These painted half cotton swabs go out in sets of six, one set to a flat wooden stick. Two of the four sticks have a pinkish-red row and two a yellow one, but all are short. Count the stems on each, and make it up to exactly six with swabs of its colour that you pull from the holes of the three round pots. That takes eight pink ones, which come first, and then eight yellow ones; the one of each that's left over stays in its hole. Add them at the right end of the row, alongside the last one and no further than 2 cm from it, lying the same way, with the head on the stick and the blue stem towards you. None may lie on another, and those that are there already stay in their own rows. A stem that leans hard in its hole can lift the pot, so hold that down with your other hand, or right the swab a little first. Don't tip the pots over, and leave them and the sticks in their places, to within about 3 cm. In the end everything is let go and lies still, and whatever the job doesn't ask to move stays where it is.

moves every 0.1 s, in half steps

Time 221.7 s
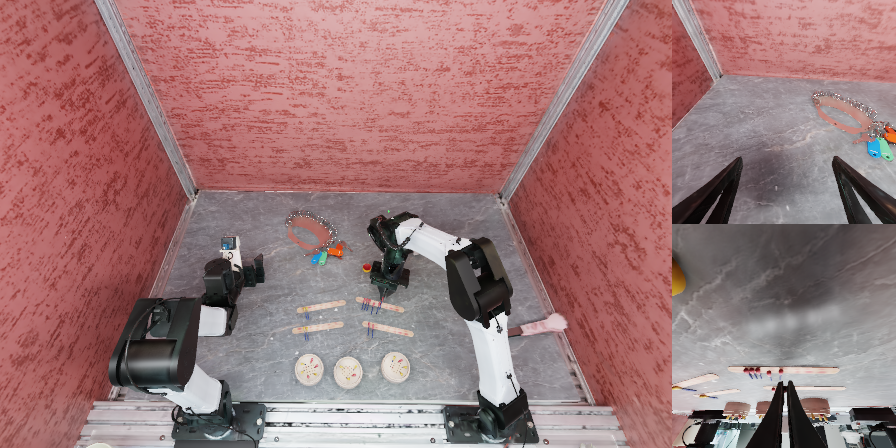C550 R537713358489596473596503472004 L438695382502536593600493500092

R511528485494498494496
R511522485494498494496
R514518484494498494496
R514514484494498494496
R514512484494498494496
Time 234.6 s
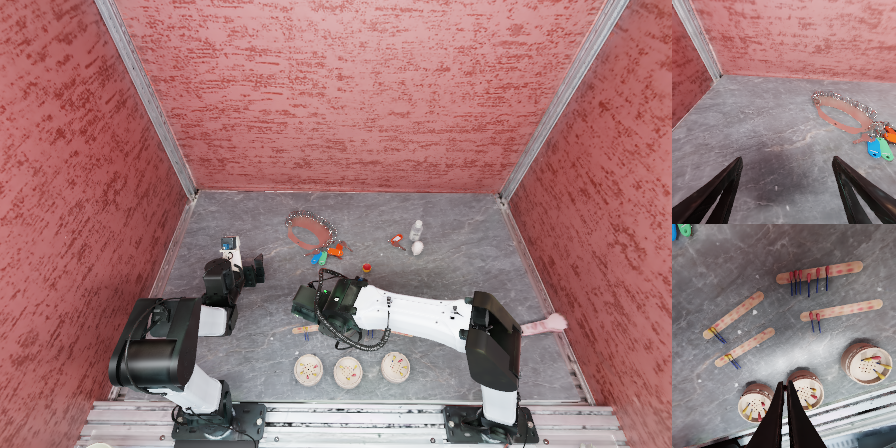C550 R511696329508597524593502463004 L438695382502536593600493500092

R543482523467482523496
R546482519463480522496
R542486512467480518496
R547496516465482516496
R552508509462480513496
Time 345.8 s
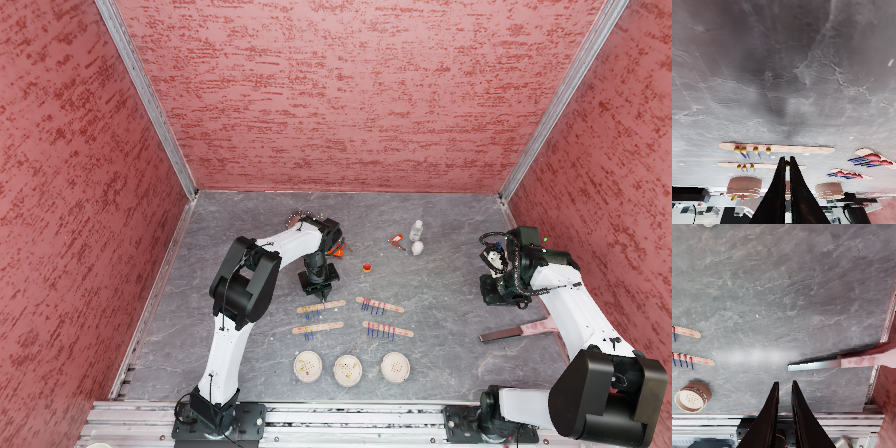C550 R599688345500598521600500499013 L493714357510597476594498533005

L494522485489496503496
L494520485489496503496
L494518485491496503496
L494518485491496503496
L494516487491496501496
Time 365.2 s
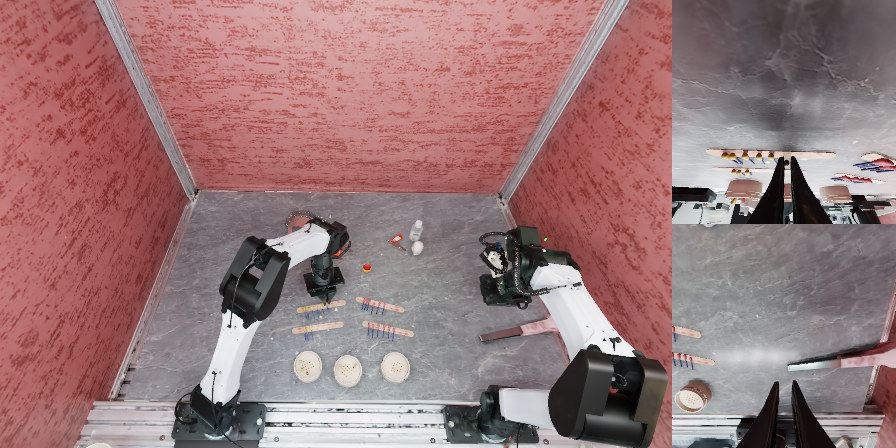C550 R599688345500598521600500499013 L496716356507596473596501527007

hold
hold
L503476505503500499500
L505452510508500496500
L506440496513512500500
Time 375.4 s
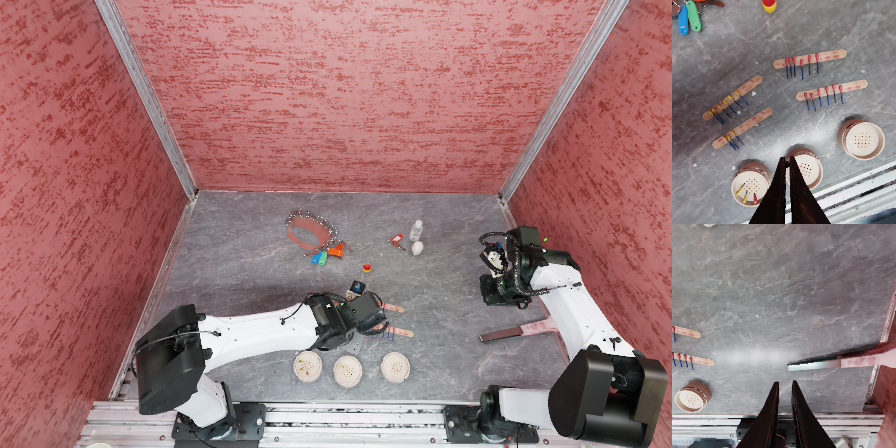C550 R599688345500598521600500499013 L508695328514593534593500463005

L443502513451464515496
L446504512449464513496
L448504510448464510496
L449506508449464508496
L450506505448464506496
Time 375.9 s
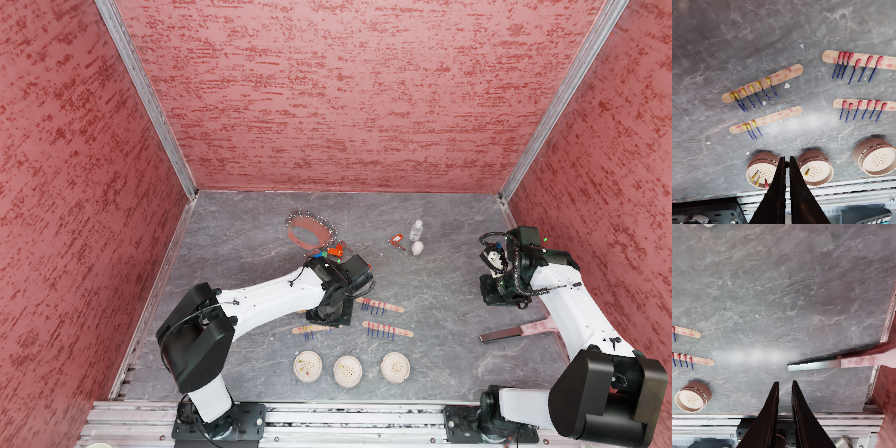C550 R599688345500598521600500499013 L500698335502599513599500485004

L454508504446464503496
L457508503447464501496
L462514500448464500496
L466520495446466497496
L477530488453470495496
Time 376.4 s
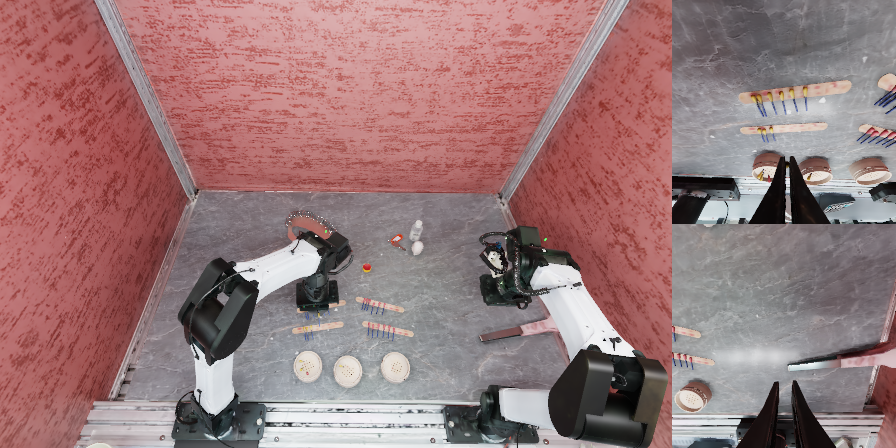C550 R599688345500598521600500499013 L491705342501599485599500511004

L487536483460474493496
L495522477470482494496
L499520477478488495496
L497522476482492496496
L495526475484494499496
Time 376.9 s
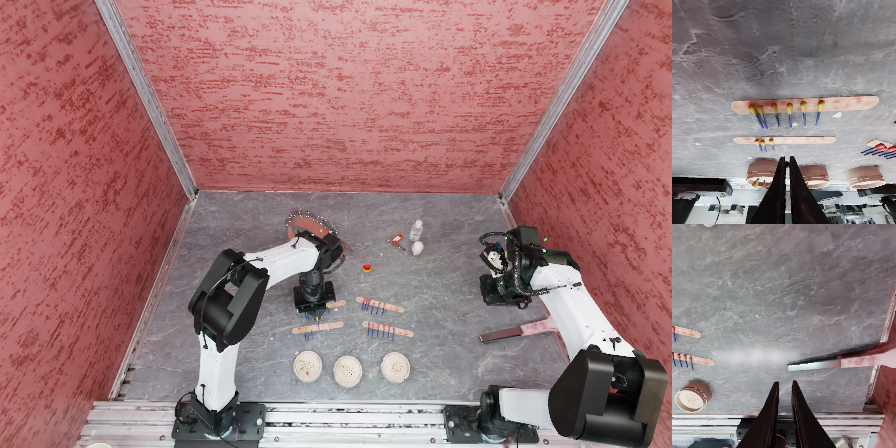C550 R599688345500598521600500499013 L490711342505597476598499518004

L493520477485494501496
L494514479487494502496
L494512481487494500496
L494514479487496500496
L492514479487496502496
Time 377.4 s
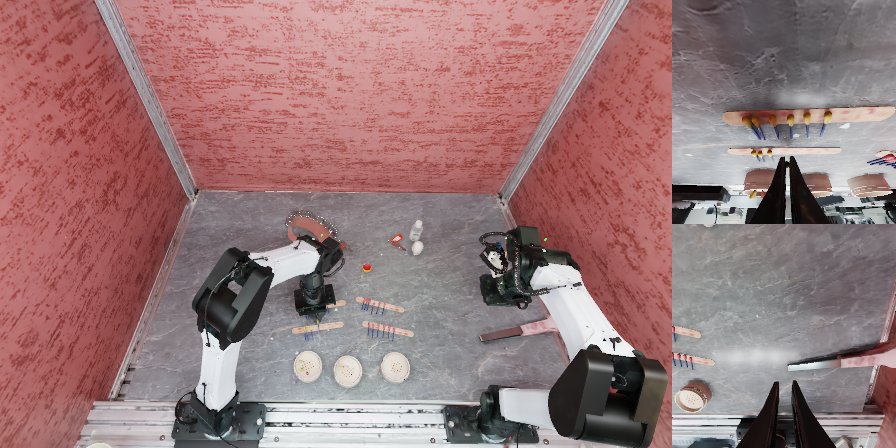C550 R599688345500598521600500499013 L490715342506597475598499518004

L492514479487496502496
L492514479487496502496
L490510478487496502496
L491504476487496502496
L490500478487496502496
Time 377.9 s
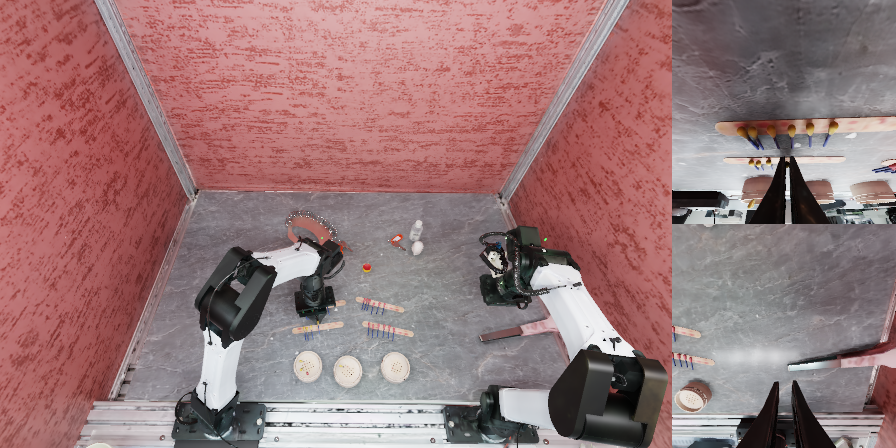C550 R599688345500598521600500499013 L490717342506597475598499518004

L490498478487496502496
L491498476487496502496
L491498476487496502496
L490498478487496502496
L491498482489496503496
L494498487492498504496
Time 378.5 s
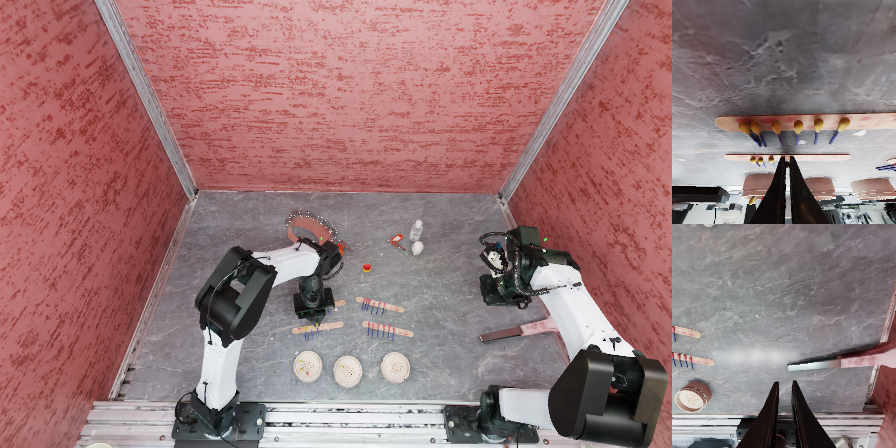C550 R599688345500598521600500499013 L490717340506596472598500519004

L496498492
L499498496
hold
hold
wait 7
R488500498503490499500 L501498503501500498514
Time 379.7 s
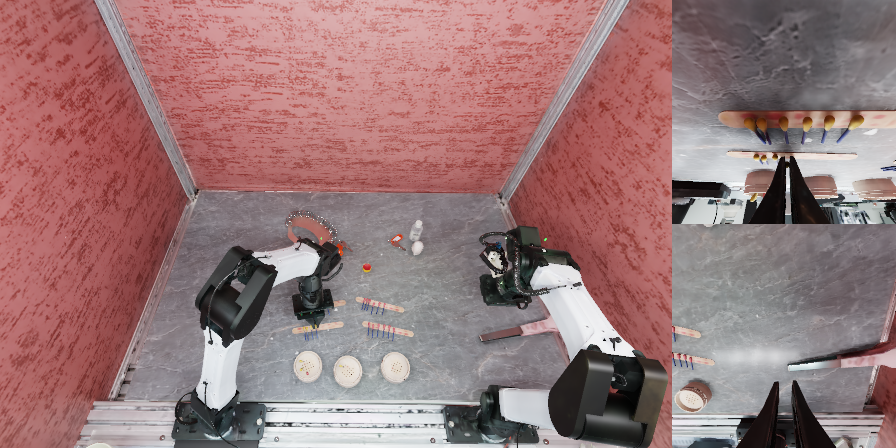C550 R599688345500598521600500499013 L489717339505595470598502520005

R478502495505480497500 L501498503501500498505
R458504486509466499500
R439504480513456498500
R423502477515454501500 L504482506503500497500
R415502476515454501500 L507466511506500496500
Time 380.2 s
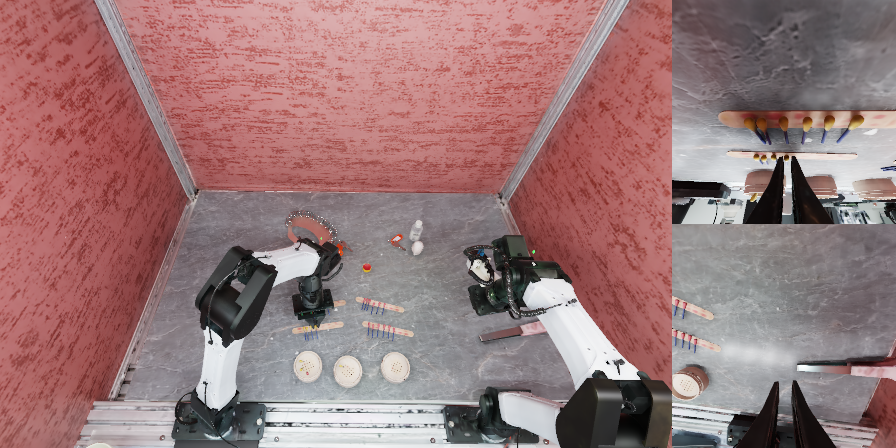C550 R591688341497597524598498518013 L489717339505595470598502520008

R422502481512462502500 L509458511508500494500
R423506479511466504500 L507446511512504496500
R423506479513466504500 L503438505515506499500
R428506481513470504500 L499440504515508501500
R426504482513472506500 L481432506518510504506
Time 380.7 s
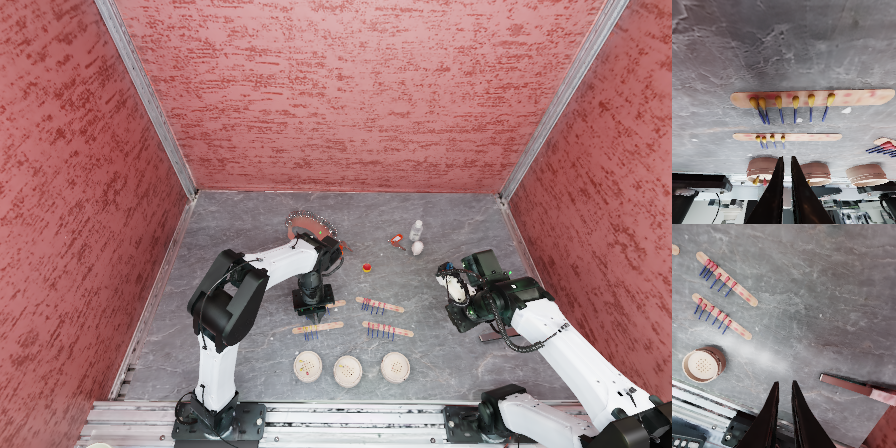C550 R575689335489595528589497545013 L490711340506596473598499519008

R422504483513472506500 L463424509518510504506
R427504484513474506500 L454424512518508504500
R427504484513474506500 L441430508518510504500
R425502486515474507500 L424440507519510506500
R428502487513476506500 L424454500516510508500
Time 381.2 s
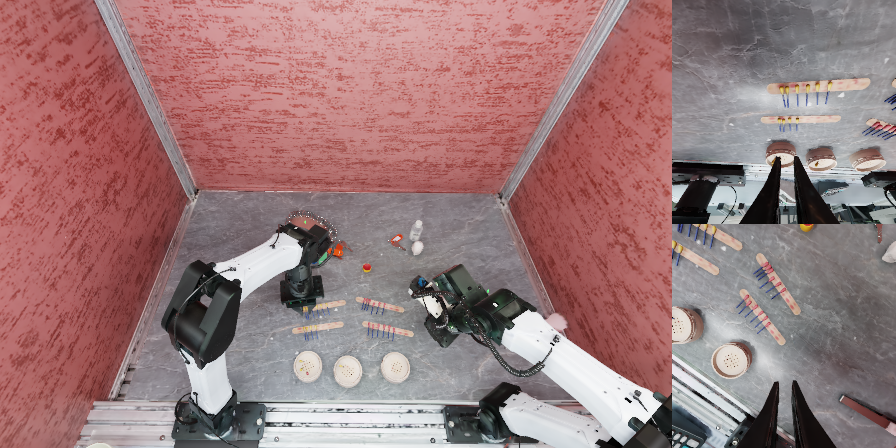C550 R558691329478593529575497566013 L482698341504598483599499516013

R425502486514476509500 L417462498514512509500
R422502487514476509500 L414468499514512509500
R426504488512476508500 L419472503514512509500
R424506488512474508500 L420474507518512508500
R420508488513474511500 L420476514522514505500
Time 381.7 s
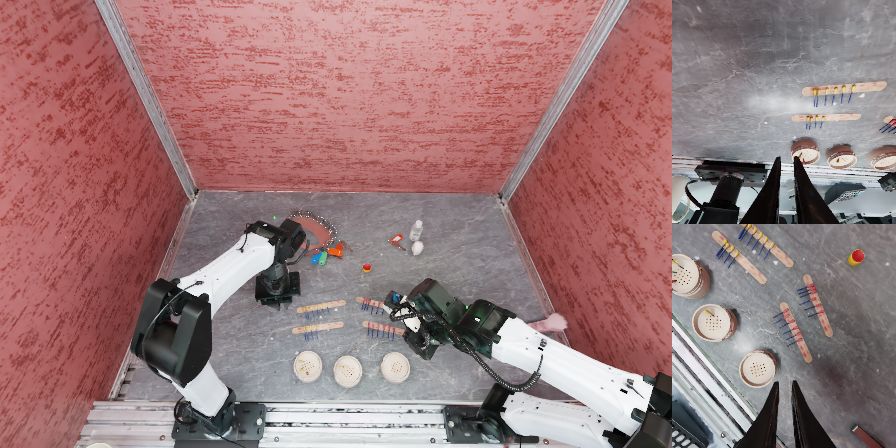C550 R545691324470591528561496579013 L469693341501599489599500514013

R422506487511474510500 L425482515522514505500
R418506488511472512500 L420482518522514505500
R414504486513472513500 L422484521523514506500
R414500486512472515500 L424486519522514505500
R410498485512468515500 L422486519523514506500
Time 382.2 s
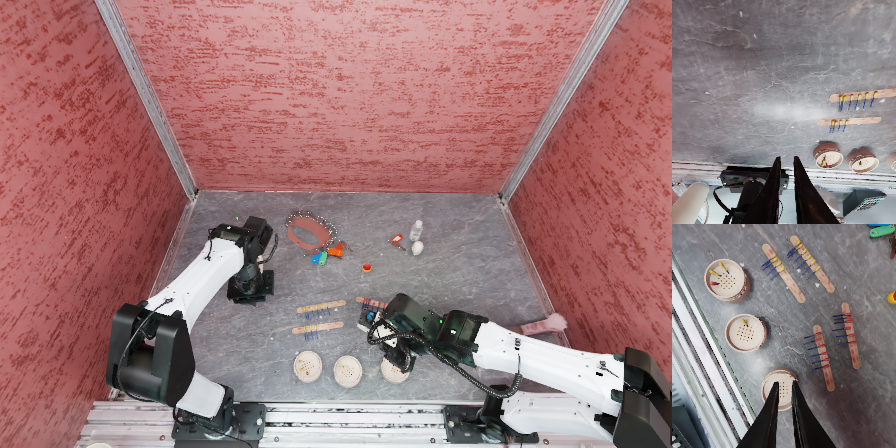C550 R529695318461589523542495590013 L453689342500600499599500511013

R406496486511466516500 L420488518523516506500
R408494486511466516500 L425490517523516508500
R400488484511460523500 L424490521525516506500
R397480485513458525500 L429490523526518504500
R411478490511464525500 L444492522523516506500
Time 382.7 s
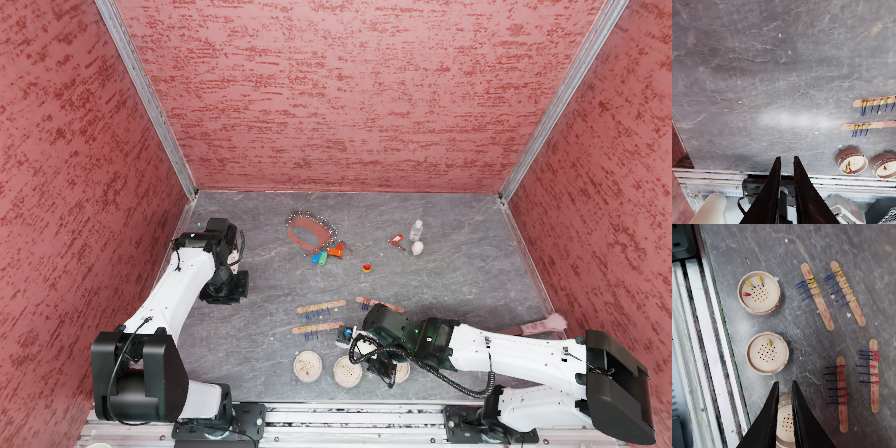C550 R517699314454587516522493597013 L438688343500600508600500508013

R417478490510466522500 L453496520524516504500
R425480492508470521500 L460498520524518504500
R433480493506474519500 L463498522522514503500
R449490496505482516500 L475496523520512504500
R461496498505488516500 L486496525518512502500
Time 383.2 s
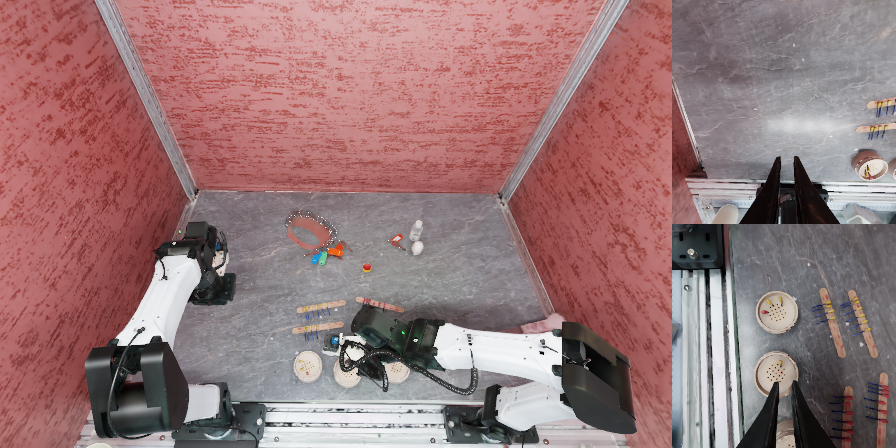C550 R509700313448584511510493599013 L432688344499599514600500503013

R466500499504492514500 L487498521518510502500
R473506498503494511500 L487498519516508501500
R483510494501494509500 L490496518516506503500
R485512493502494507500 L494494519516506503500
R487514494502494507500 L494494517514504502500
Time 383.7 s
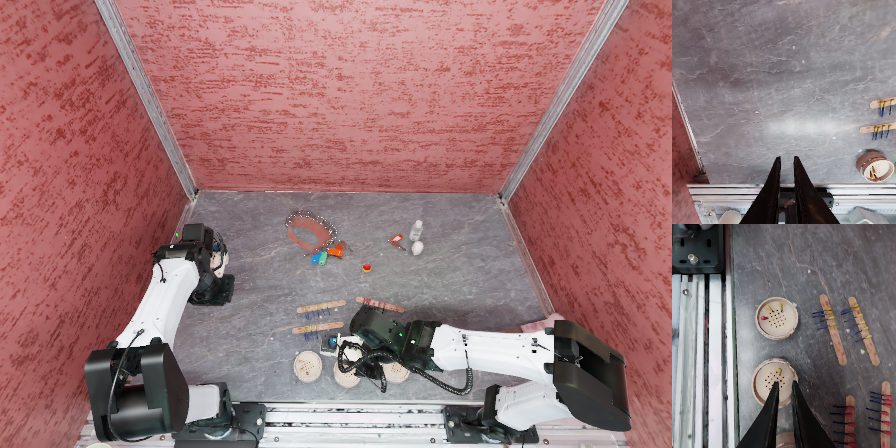C550 R507701313445583512509492599013 L431689344500599516600500500013

R485516495502494507500 L494492517514504502500
R487514496500496506500 L494492517514502502500
R485508495500496506500 L495494515512502502500
R485500495502496507500 L496496511508502501500
R487498496502496507500 L497498508
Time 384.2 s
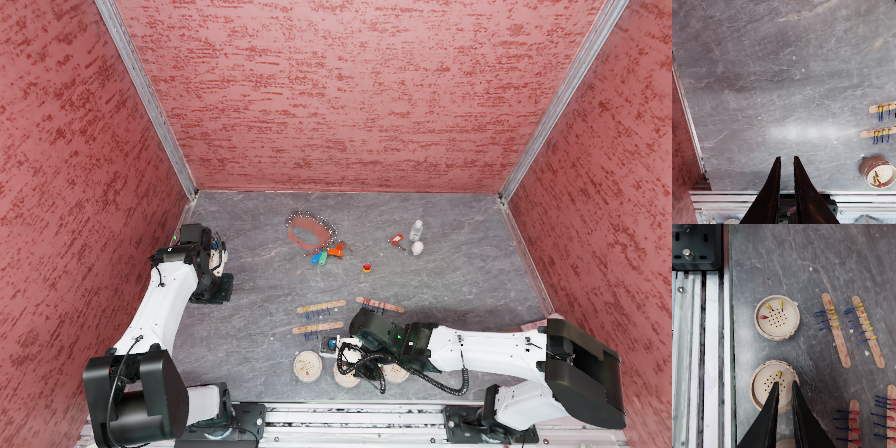C550 R507703313445582512508492599013 L430688346499598521600501499013

R489500496500496506500
R489500496501496504500
R491500495
R493500496
R496500499
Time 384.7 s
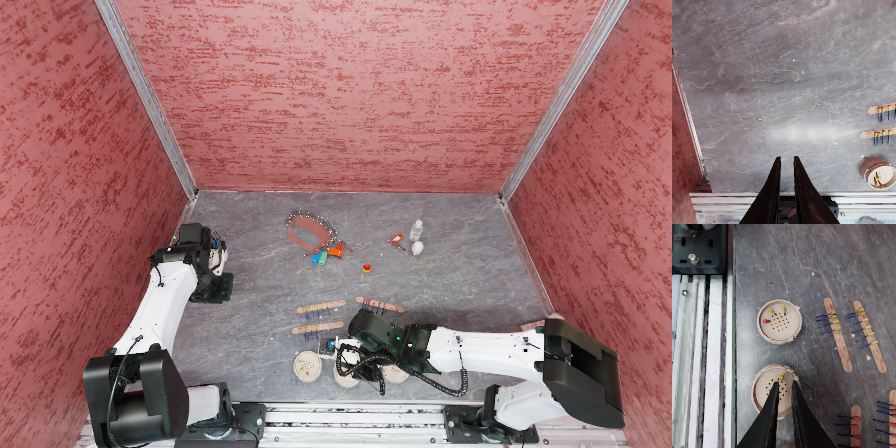C550 R505703312443581511507491599013 L430688346499597522600501498013

hold
hold
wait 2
R502508501
R501518498
R501526498
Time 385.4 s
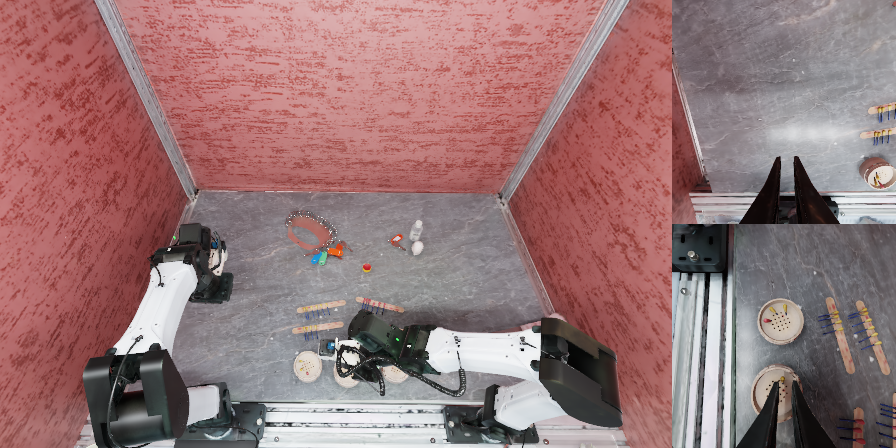C550 R505704312443581511506491599013 L430688346499597522600501498013

R498526499
R496514501
R493510502
R493508502
R494512500
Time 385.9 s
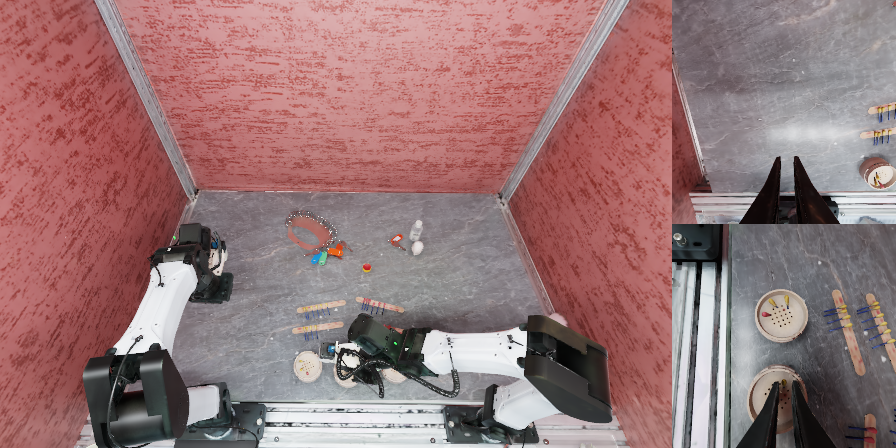C550 R506709312443582510506492599013 L430688346499597522600501498013

R496510501
R496508501
R496510501
R496508501
R496504499
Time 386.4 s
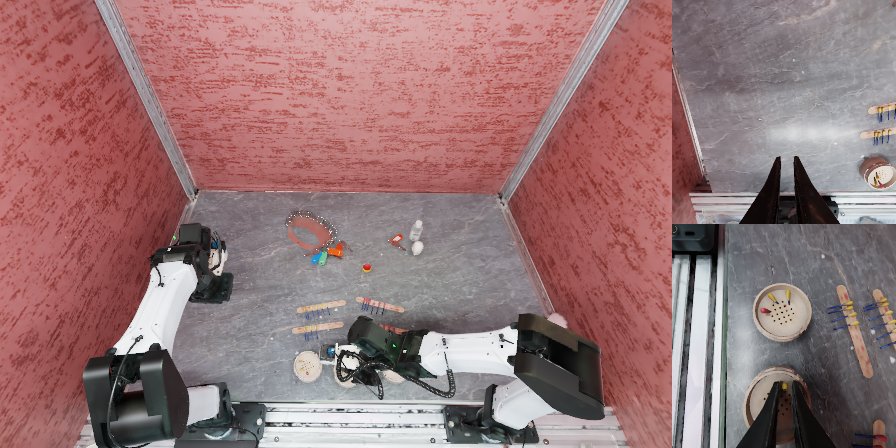C550 R506712312443582510506492599013 L430688346499597522600501498013

R496498501
R496496501
hold
hold
R498498499499502502486
